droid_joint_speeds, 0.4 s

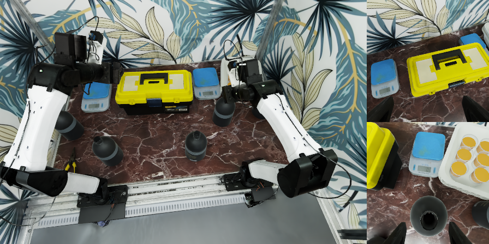R joints 8 64 63 -48 0 -1, 308 -258 229, 63 11 -77, 16 -99 0, 52. L joints -19 79 100 -60 0 0, 351 190 368, 73 -24 -64, -31 -95 0, 86. Camera -181 -28 852, 51 -4 -86, -10 -99 -2

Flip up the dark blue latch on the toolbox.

[-0.40, 0.22, 0.36, -0.58, -0.10, -0.10, 0.41, 0.00, 0.00, 0.00, 0.00, 0.00, 0.00, 0.04]
